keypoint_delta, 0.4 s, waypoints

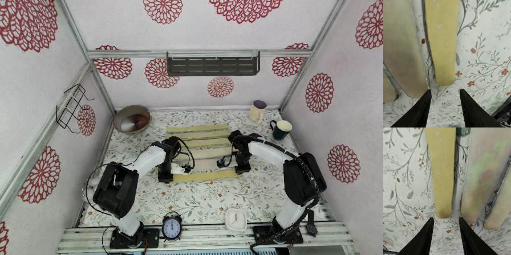R 237 840 416, 1 100 1, -12 -1 99, 47. L -121 843 370, -3 100 -2, 9 -2 -100, 48. Camera 892, 0 77 63, 100 0 0

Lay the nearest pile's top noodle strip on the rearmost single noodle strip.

R501502497501499491502501500 L501499504506500495503500504
